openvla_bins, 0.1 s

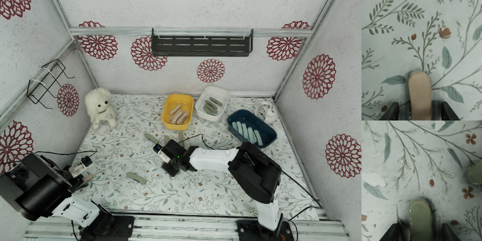R -58 215 830, -39 34 86, 57 -64 51, 49. L -444 274 786, 25 41 88, 70 55 -46, 46. Camera 792, -1 -63 -77

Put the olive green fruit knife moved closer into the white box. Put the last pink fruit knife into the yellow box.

128 128 128 128 128 128 128 129 129 128 129 127 128 124
